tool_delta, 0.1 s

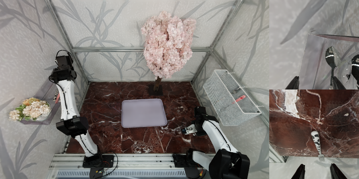R 457 807 278, 36 93 5, -11 -1 99, 38. L -493 488 496, -82 47 32, 55 81 21, 51. Camera 890, 0 77 64, 100 1 0

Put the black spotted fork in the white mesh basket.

R503495501502503499501 L500500500500500500501
